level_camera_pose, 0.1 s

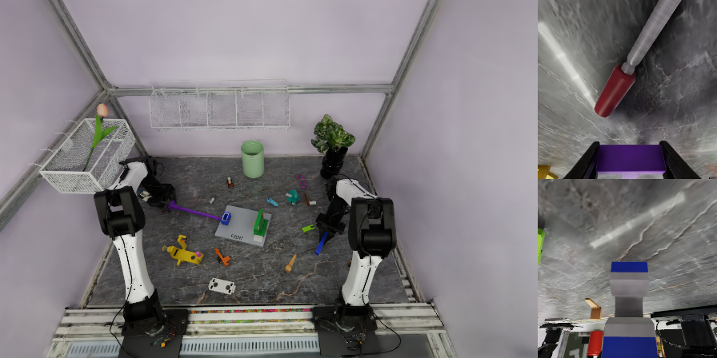R 207 819 369, -25 86 -44, 86 -1 -51, 14. L -426 846 542, 24 97 -8, 25 2 97, 50. Camera 878, 0 77 63, 100 0 0
R552705342475586456586499449014 L394711386524597492525502597050

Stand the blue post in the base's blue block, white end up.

R552704342475586455586499450000 L393711385525597492524501597039
